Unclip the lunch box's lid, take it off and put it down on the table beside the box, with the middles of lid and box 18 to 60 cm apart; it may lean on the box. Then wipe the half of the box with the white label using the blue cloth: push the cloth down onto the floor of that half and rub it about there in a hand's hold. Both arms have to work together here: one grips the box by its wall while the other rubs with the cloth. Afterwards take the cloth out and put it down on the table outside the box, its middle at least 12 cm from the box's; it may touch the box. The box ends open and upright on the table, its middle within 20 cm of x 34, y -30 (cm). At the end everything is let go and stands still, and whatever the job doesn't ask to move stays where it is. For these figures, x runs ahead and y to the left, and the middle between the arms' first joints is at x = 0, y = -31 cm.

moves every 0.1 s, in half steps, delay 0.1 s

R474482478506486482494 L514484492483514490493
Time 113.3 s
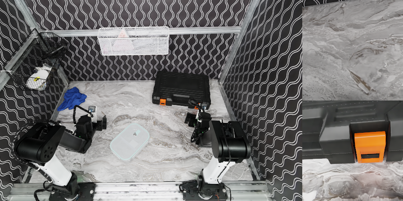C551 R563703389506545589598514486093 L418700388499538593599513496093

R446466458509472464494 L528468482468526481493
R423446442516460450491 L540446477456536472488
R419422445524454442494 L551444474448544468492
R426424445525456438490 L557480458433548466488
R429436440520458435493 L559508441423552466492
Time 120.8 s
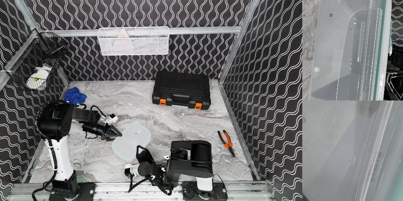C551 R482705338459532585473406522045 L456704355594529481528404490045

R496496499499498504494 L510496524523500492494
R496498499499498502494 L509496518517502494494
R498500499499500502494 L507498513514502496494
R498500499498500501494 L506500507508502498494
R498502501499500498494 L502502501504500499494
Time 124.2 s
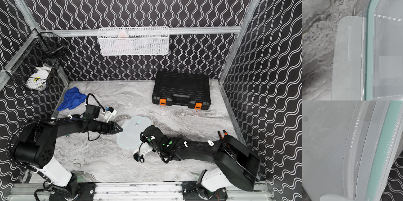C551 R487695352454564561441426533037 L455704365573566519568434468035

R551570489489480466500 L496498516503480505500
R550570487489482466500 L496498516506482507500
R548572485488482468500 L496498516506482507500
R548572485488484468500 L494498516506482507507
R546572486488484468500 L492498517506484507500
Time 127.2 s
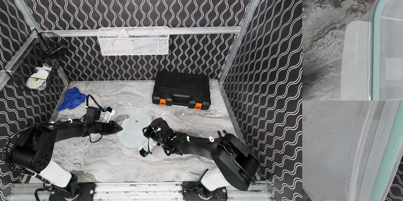C551 R489695358447563557436427521037 L454705367566568530575437478022

R541568467482498472500 L504496499501502498507
R541568467482498472500 L504496499
R539568467482498472500 L504496499
R539568467482498472500 L504496501501502498507
R539568467482498472500 L504496501
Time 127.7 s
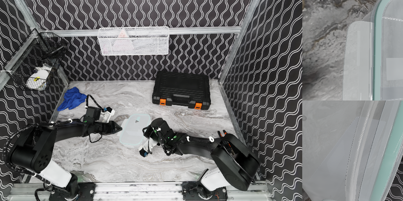C551 R489695358447563557436427521037 L454705367566569530575437478019

R539568467482498472500 L504494501
R539568467482498472500 L504496501501502496507
R539568467482498472500 L504496501
R539568467482498472500 L506496498
R539568467480498472500 L506496498501502498507
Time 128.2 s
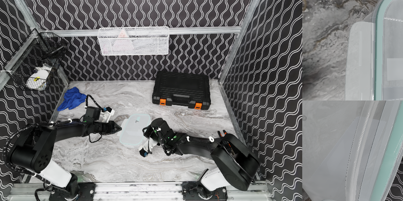C551 R489695358447563557435427521037 L454705367566569530575437478015

R539568467480498472500 L506496498
R543582466480498472500 L506496498
R547598465480498472500 L506496498
R546596463480498472500 L506496498
R546598461480498472500 L505498497
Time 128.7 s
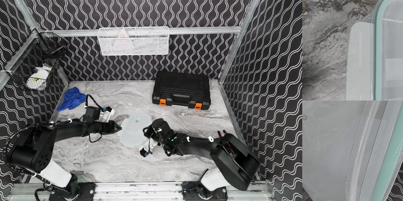C551 R490695359447561558437425520038 L454704368567568531574437477014

R545602459478498471500 L504500493498502499507
R545602457477496469500 L504502493
R544598455475496467500 L504504491
R544594453473496468507 L503506487494502500500
R543574452472496466500 L505506486492502500500
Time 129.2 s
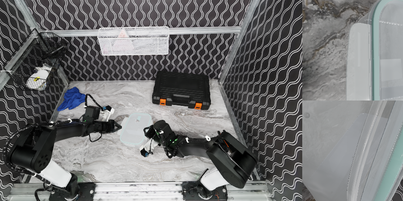C551 R490697360446558561439423519038 L454703369567567533574437476013

R541552452472496466500 L504506484492502500500
R541556452472496464500 L504506484492502500500
R537556453473496468500 L502508485492502502500
R534558458476496471500 L499510488492500502507
R533556458477496475500 L497510490493500504500
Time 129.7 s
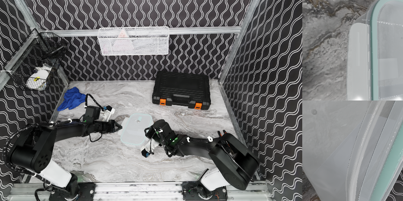C551 R492697359449562559435427521039 L455703368568566532573436475012

R531556459477496475500 L496510491493498504500
R531556459477496475500 L496510491493500504500
R531556461477496475500 L496510491495500503500
R531556461477496475500 L496510493
R531556461479496476500 L496510493
